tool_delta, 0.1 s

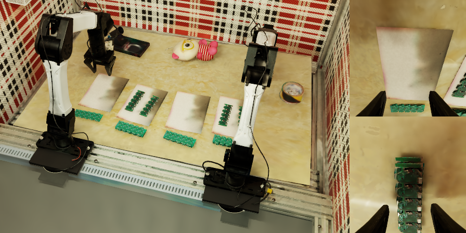R 338 1039 1189, 1 98 22, 100 1 -6, 57. L -294 978 1153, -1 100 -1, 97 1 -26, 58. Camera 1068, 0 73 68, 100 0 0

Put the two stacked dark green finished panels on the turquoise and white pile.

R500500500500500500501 L500500500500500500499
